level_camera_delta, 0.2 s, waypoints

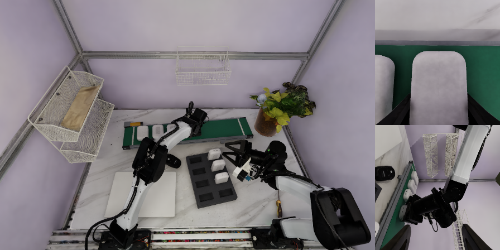R 172 658 410, -96 1 29, -1 -100 2, 65. L 22 809 627, -7 82 57, 99 0 11, 60. Camera 887, 1 77 64, 100 -1 0

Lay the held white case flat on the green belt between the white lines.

R500500500500500500501 L500513500500500500485
